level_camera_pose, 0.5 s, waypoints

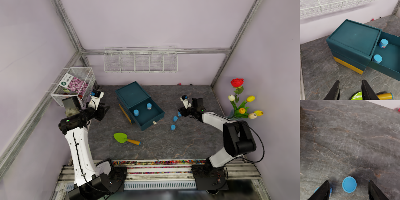R 256 787 547, -35 67 65, 88 -1 48, 54. L -245 560 402, 40 51 76, 89 -1 -46, 34. Camera 891, 1 78 62, 100 -1 0
R564697387465567565588499548054 L439640350540551576589499454034

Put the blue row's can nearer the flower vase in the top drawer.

R564703387462567564586500550054
